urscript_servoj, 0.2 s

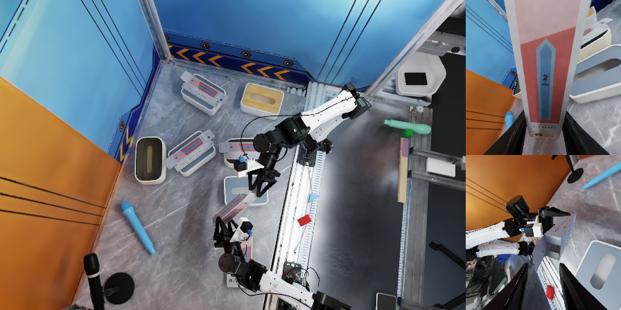R joints 41 72 69 -32 -35 28, 212 -1 292, 16 87 -47, 58 -47 -67, 47. L joints -13 71 32 16 45 59, 300 111 176, 46 -84 -28, -74 -19 -64, 48. Camera 250 190 1299, 6 -28 -96, -98 -20 0
servoj([0.7083, 1.2543, 1.2025, -0.5564, -0.6039, 0.4964]) # right
rq_move(127) # right
servoj([-0.2326, 1.2466, 0.5546, 0.2775, 0.7875, 1.0350]) # left
rq_move(125) # left

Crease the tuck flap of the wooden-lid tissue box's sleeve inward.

servoj([0.7189, 1.2469, 1.2026, -0.4930, -0.6019, 0.4974]) # right
rq_move(189) # right
rq_move(155) # left
